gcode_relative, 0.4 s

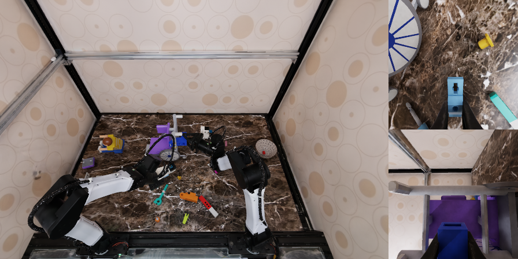R 449 -19 150, 50 86 0, -1 0 -100, 30. L 284 101 37, 42 -26 -87, -85 -44 -28, 17. Camera -109 -58 888, 64 -1 -77, 0 -100 1

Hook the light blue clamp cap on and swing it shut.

T1 G91 G1 X0.0 Y0.0 Z0.0 A0.0 B0.0 C0.0 S24.0
T2 G91 G1 X3.2 Y-22.4 Z36.6 A5.4 B-25.1 C-20.3 S11.9
